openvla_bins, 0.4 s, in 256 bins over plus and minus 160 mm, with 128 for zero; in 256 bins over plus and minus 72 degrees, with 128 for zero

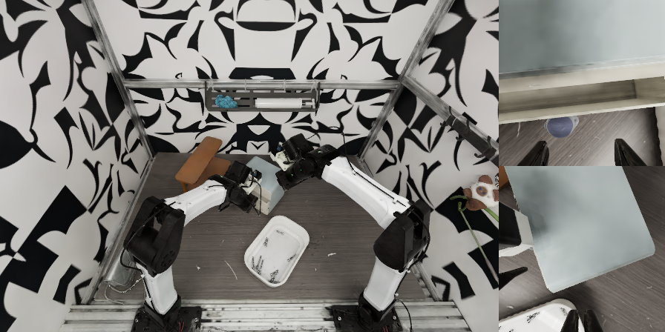R 119 57 787, -28 31 91, 84 -38 39, 4. L -4 141 857, 34 34 88, 74 48 -47, 49. Camera 820, 2 -69 -72

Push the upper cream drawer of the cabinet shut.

128 128 128 128 128 128 9 129 129 129 127 128 128 144
